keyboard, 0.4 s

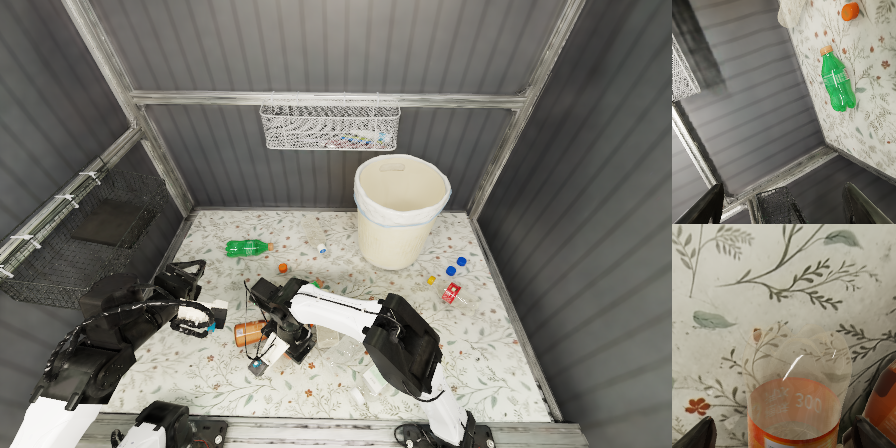R -136 753 252, -19 97 -11, -80 -9 59, 73. L -312 528 329, 21 41 89, -37 87 -32, 66. Camera 809, -1 74 68, 100 1 0

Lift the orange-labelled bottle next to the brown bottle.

R> a2 f10 s1
